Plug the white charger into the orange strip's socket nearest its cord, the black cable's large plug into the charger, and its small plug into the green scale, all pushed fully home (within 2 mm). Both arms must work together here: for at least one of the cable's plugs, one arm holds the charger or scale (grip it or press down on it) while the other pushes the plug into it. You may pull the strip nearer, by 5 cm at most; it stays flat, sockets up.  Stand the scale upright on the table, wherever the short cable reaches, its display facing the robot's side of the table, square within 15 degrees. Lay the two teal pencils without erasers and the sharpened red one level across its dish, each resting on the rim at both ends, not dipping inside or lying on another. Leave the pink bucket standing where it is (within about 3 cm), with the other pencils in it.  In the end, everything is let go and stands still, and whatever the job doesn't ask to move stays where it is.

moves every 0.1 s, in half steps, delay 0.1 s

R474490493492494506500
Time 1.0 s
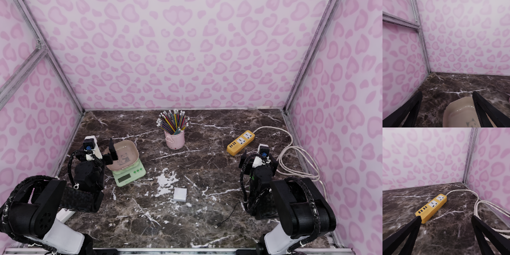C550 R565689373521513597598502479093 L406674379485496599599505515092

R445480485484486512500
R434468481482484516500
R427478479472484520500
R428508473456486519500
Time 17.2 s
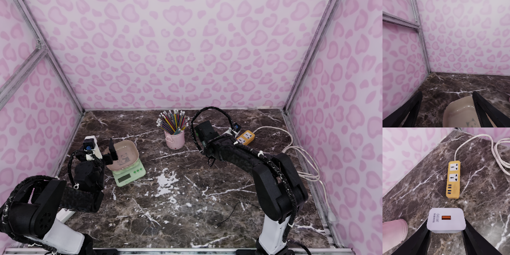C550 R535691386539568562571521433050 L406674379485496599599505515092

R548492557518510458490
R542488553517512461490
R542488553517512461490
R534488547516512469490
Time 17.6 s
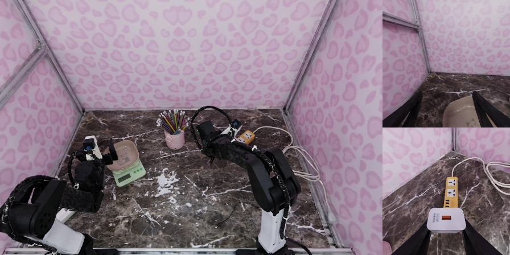C550 R542692393553554565572511431050 L406674379485496599599505515092

R529484543514510473490
R525484539514512476490
R525490534510512477490
R525494531508512478490
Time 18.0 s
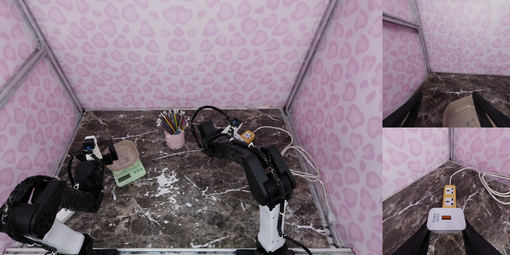C550 R545691396560547565571507430050 L406674379485496599599505515092

R524496527508510478490
R524496527509510480490
R522496528509510480490
R517498522508510484490
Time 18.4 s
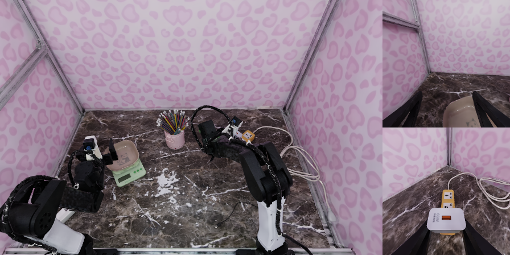C550 R547692398565542564569503428050 L406674379485496599599505515092

R512500518506508488490
R508496517505506491490
R506494518507506492490
R505494516507506492490
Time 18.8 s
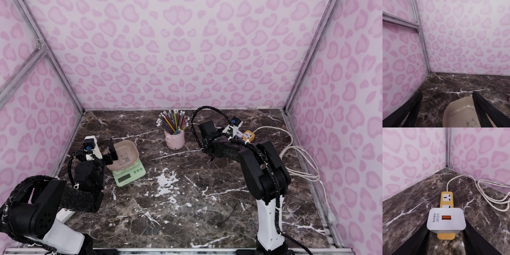C550 R548692399567539563568501427050 L406674379485496599599505515092

R505496516505506493490
R506498511503504495490
R505498506
R504498502
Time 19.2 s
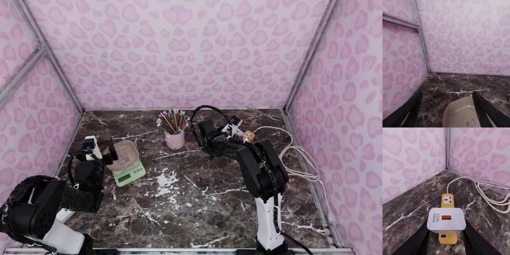C550 R549692401569536563567501426050 L406674379485496599599505515092

hold
hold
hold
hold
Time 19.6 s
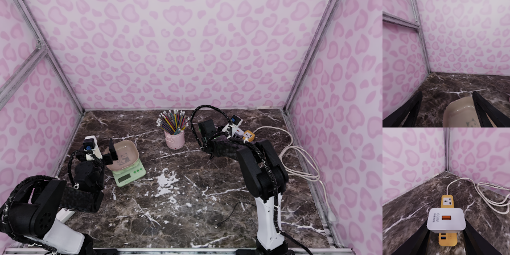C550 R549691401570535563567501426050 L406674379485496599599505515092

R521508519
R542514540
R551516551500498503490
R552514559501494504490
R537508560504490505490
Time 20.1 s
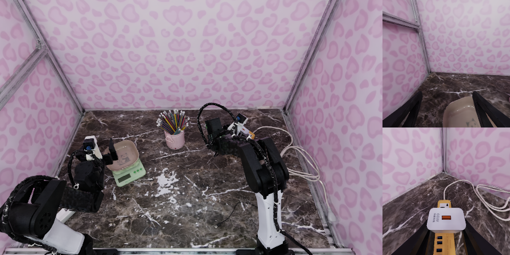C550 R557694405572535560564499423050 L406674379485496599599505515092

R528504557504488505490
R516502549504490505490
R511506540504490505490
R505510535504492505490
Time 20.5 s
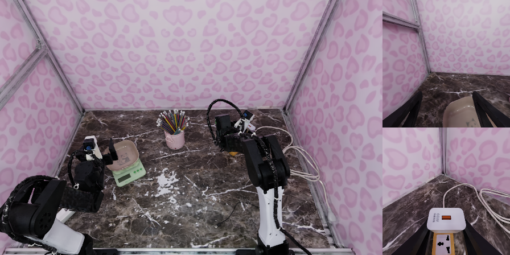C550 R565695412572534560564499423050 L406674379485496599599505515092

R502514529504492505490
R503514526504492505490
R501508520504492505490
R495508517504492505490
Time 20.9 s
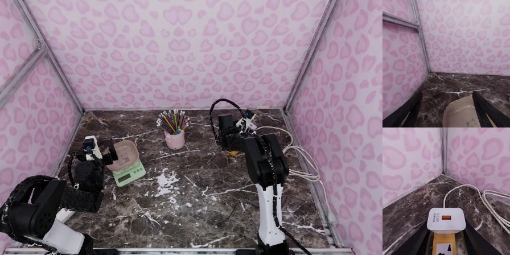C550 R567698414572534560565498424050 L406674379485496599599505515092

R493512513504494505490
R489518512502494506490
R489522509501494504490
R489516509502494506490
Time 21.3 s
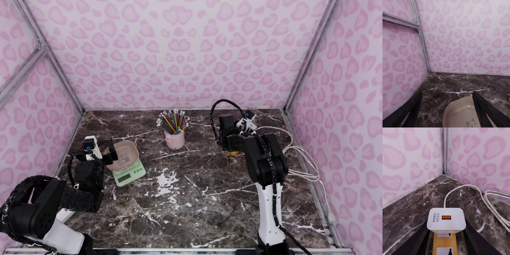C550 R568699415572533561565499424050 L406674379485496599599505515092

R489508509502494506490
R491504507502494506490
R491502507502494506490
R491502507502494506490
R491502507502494506490
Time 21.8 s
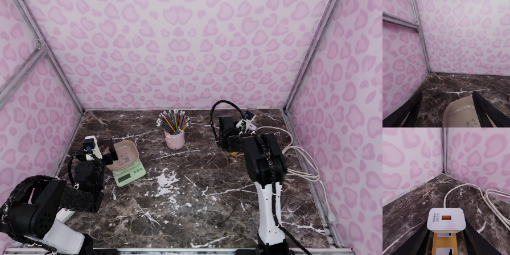C550 R567700415572534561565499424050 L406674379485496599599505515092

R492502506502494506490
R494502505502496503490
R497500502
hold
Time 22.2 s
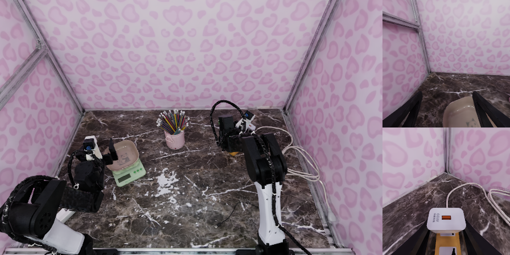C550 R566701416570535563567501425050 L406674379485496599599505515092

hold
R500502497
R500502497
R500502497
R502502496
R502502496
R500502497
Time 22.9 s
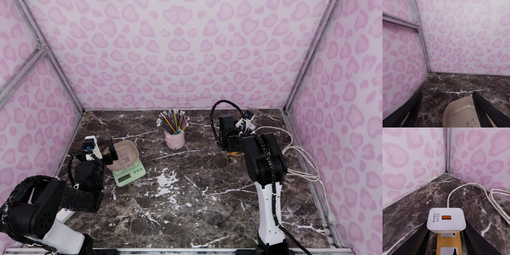C550 R566701416569535563567501426050 L406674379485496599599505515092

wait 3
R500504497
R500508497
R500514497
R500516497
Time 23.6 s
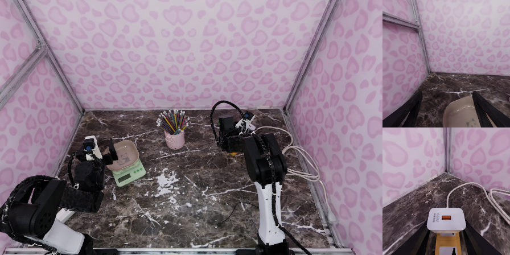C550 R566701416569535563567501426050 L406674379485496599599505515092

R499534496497500500490
R499550493493498501490
R498550491492498499490
R498546491490498500490
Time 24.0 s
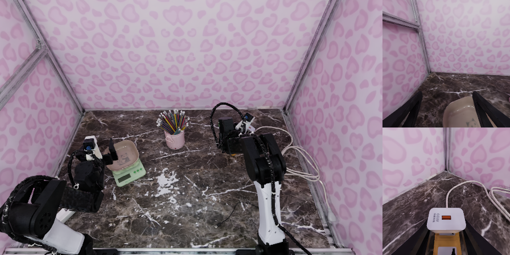C550 R567704416570535563567501426050 L406674379485496599599505515092

R497548490486496501490
R497548490486496501490
R498548488486496501490
R498548488486496501490
R497548490486496501490
R497548490486496501490
R498528494493498501490
R500510500498500501490
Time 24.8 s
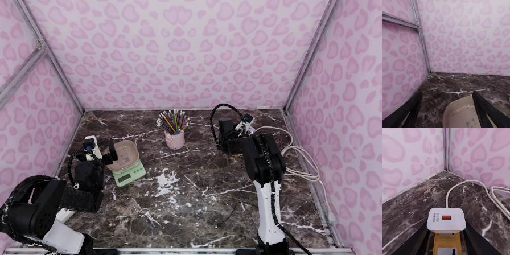C550 R567704416570534563567501426050 L406674379485496599599505515092

R499508498
R497510500
R499510498
R499510498
R497510500
R497510500
R499510498
R497510500
R499510498
R499510498
R497508500
R499508498
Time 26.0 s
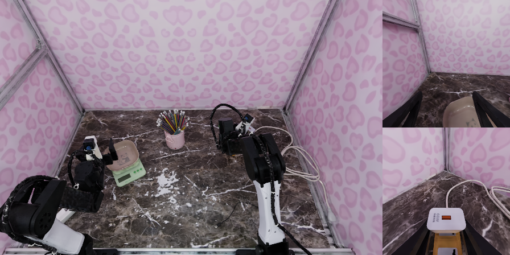C550 R567704416570534563566502425050 L406674379485496599599505515092

R499508498
R499508498
R499508498
R499506498
R499506498
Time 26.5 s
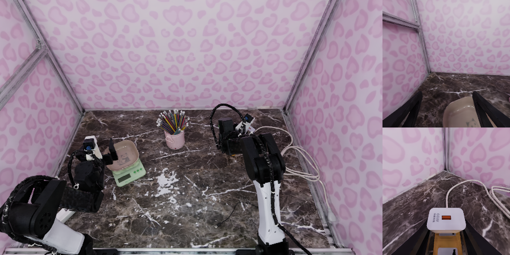C550 R567705416570534563566501425050 L406674379485496599599505515092

R499506498
R500506497
R500506497
R499506498
R499516496494498499490
R499526493492498499490
R499536493489496499490
R498542488487496500490
R498544488486496498490
R499548486484494500490
R498548484483494501490
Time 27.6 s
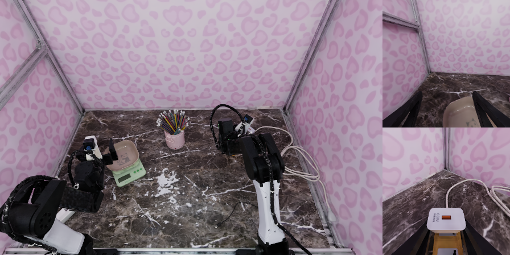C550 R567706416570534562566500425050 L406674379485496599599505515092

R498550484483494501490
R498550484483494501490
R498550484483494501490
R498532488490496500490
R499516493496498501490
R500506497498500501490
R500496500503500500490
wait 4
R486498486501504502490
R477496475501508502490
R480496472500510500490
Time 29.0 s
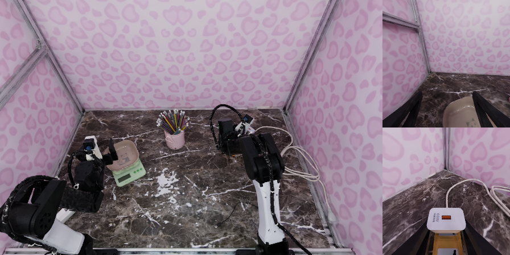C550 R566706415571534562565501424050 L406674379485496599599505515092

R477496467500512500490
R476496463497512500490
R477496465498512501490
R482496468498510501490
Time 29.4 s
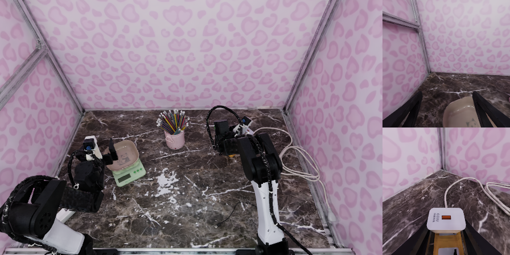C550 R564706412575533558561501421050 L406674379485496599599505515092

R485496471498510501490
R488496472498510501490
R486496470498510501490
R486496470498510501490
